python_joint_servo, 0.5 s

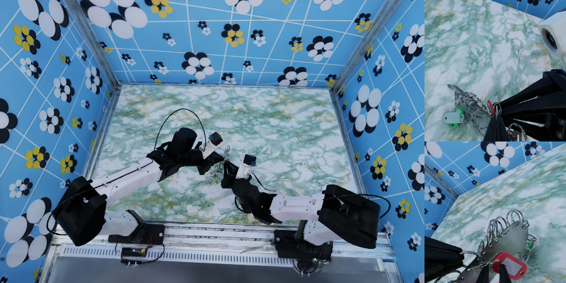R joints 67 83 23 40 40 47, 241 -22 124, 88 40 -27, 21 -81 -54, 9. L joints -38 77 44 -3 28 10, 249 6 159, 25 -81 -53, -91 -38 15, 1. Camera -115 12 918, 50 3 -87, 5 -100 -1
right.servo_j([1.172, 1.455, 0.407, 0.695, 0.701, 0.826])
right.gripper.move(0.009)
left.servo_j([-0.657, 1.350, 0.775, -0.055, 0.494, 0.175])
left.gripper.move(0.001)

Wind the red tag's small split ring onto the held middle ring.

right.servo_j([1.199, 1.517, 0.393, 0.949, 0.845, 0.762])
right.gripper.move(0.000)
left.servo_j([-0.658, 1.352, 0.775, -0.052, 0.494, 0.175])
left.gripper.move(0.000)
